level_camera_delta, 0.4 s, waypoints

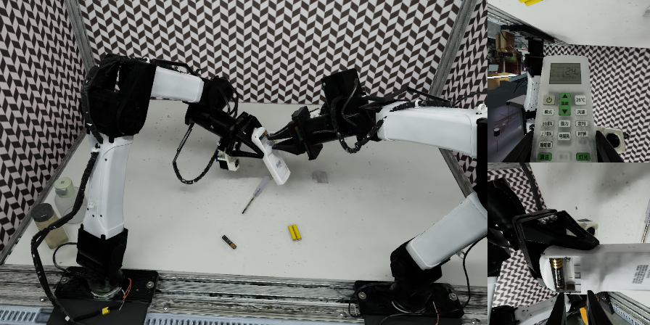R 71 505 651, -80 52 31, 42 84 -33, 17. L 48 538 669, 86 26 -44, 43 10 90, 53. Camera 707, 0 66 75, 100 0 0

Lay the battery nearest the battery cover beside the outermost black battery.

R492489514507500507499 L500500500501500499459
